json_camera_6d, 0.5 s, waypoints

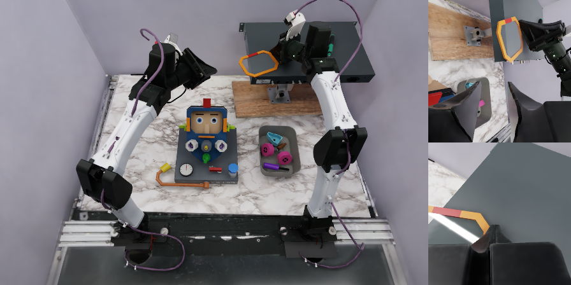R 217 -337 908, -55 -56 62, 82 -49 28, 0. L -20 -225 794, 58 -52 63, 56 -31 -77, 35. Camera 956, 1 -49 -87
{"right": {"position": [0.217, -0.337, 0.908], "rotation": [-0.147, -0.666, -0.731, 0.822, -0.493, 0.284], "gripper": 0.000}, "left": {"position": [-0.020, -0.225, 0.794], "rotation": [-0.596, -0.795, -0.110, 0.560, -0.313, -0.767], "gripper": 0.035}}

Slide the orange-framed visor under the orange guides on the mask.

{"right": {"position": [0.216, -0.335, 0.911], "rotation": [-0.145, -0.682, -0.717, 0.818, -0.490, 0.302], "gripper": 0.000}, "left": {"position": [0.000, -0.259, 0.837], "rotation": [-0.523, -0.852, 0.010, 0.314, -0.204, -0.927], "gripper": 0.036}}
